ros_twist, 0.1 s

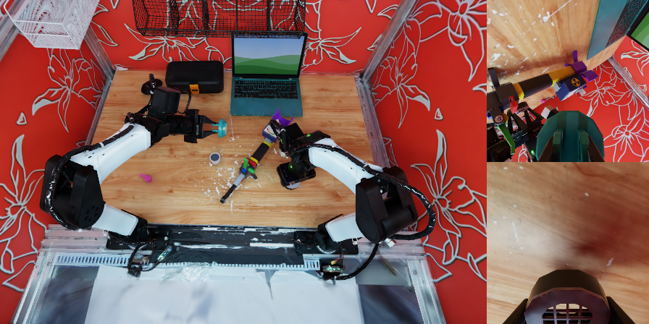R 200 -198 51, 1 4 -100, 33 -94 -3, 62. L 327 69 173, 32 -77 -55, 82 -6 56, 26. Camera -154 -33 869, 46 0 -89, 2 -100 1

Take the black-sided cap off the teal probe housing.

right_twist: {linear: {x: -0.007, y: -0.004, z: -0.029}, angular: {x: 0.00, y: 0.00, z: 0.00}}
right_gripper: {position: 0.055}
left_twist: {linear: {x: 0.000, y: 0.000, z: 0.000}, angular: {x: 0.00, y: 0.00, z: 0.00}}
left_gripper: {position: 0.015}
